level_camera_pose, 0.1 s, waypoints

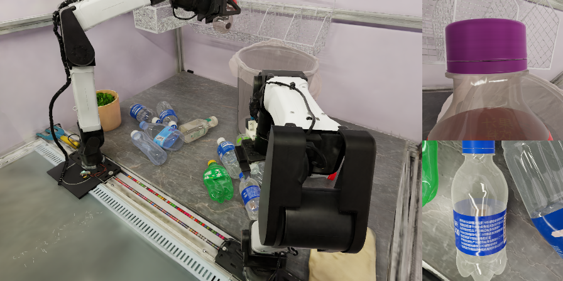R 125 440 422, 2 100 9, 98 -3 19, 84. L 60 171 843, 85 34 40, 52 -43 -74, 55. Camera 577, 0 63 78, 100 0 0
R531610355502600509598497519084 L515543461585534540552457426055

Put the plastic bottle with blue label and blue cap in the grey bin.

R530611350500600500598500519083 L515543461585534539551457426016
